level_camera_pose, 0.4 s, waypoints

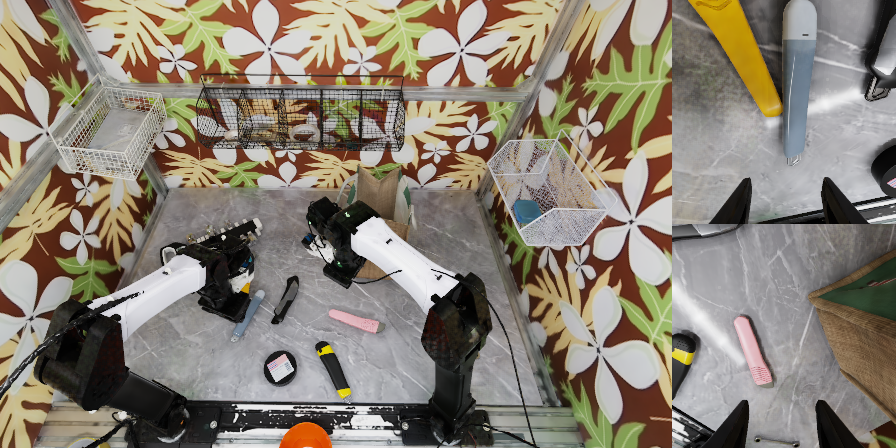R 30 714 416, 5 99 16, 54 -16 83, 46. L -259 806 352, -1 100 -2, 93 0 -36, 48. Camera 886, 0 78 63, 100 0 0
R507679354505599516554484583046 L435701338499600498593500464048

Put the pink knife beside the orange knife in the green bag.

R504698349513599498536497593046
